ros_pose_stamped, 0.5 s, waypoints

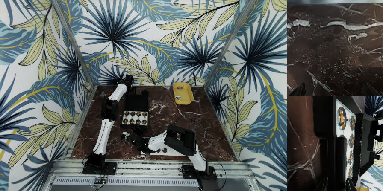R 261 101 33, 86 26 -43, 45 1 90, 25. L 613 188 50, 49 0 -87, 0 -100 0, 74. Camera -145 32 870, 66 2 -75, 4 -100 1
right_pose: {position: {x: 0.2612, y: 0.1014, z: 0.0332}, orientation: {x: 0.543, y: 0.649, z: 0.447, w: 0.290}}
right_gripper: {position: 0.0247}
left_pose: {position: {x: 0.6126, y: 0.1883, z: 0.0504}, orientation: {x: 0.968, y: -0.001, z: 0.251, w: 0.001}}
left_gripper: {position: 0.0741}

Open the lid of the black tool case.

right_gripper: {position: 0.0227}
left_pose: {position: {x: 0.5994, y: 0.1889, z: 0.0243}, orientation: {x: 0.979, y: 0.000, z: 0.206, w: 0.000}}
left_gripper: {position: 0.0700}
